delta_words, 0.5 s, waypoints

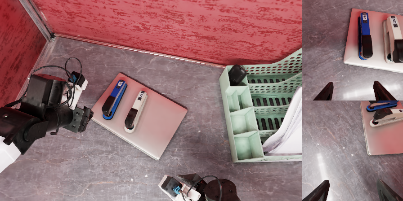R 55 619 0, -57 72 40, 58 0 82, 80. L -216 610 225, 19 88 45, 93 0 -38, 66. Camera 761, -1 92 39, 100 1 0

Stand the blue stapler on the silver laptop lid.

R right 0 tipleft 1 close 1 L left 13 up 15 near 11 ccw 1 open 1
